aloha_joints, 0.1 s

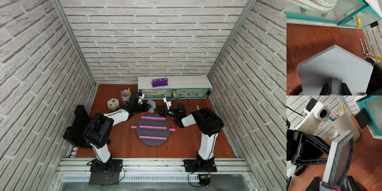R joints 20 114 40 69 -51 33, 364 -36 117, 33 94 -6, 74 -30 -60, 36. L joints -27 100 56 12 25 -37, 384 22 118, 47 -73 -50, -29 -66 70, 18. Camera -117 65 879, 63 0 -78, 0 -100 0
[-0.470, 1.750, 0.969, 0.202, 0.438, -0.642, 0.20, 0.344, 1.982, 0.701, 1.196, -0.892, 0.568, 0.41]

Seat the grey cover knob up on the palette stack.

[-0.422, 1.691, 0.987, 0.039, 0.444, -0.601, 0.00, 0.275, 1.919, 0.621, 1.216, -0.967, 0.558, 0.41]
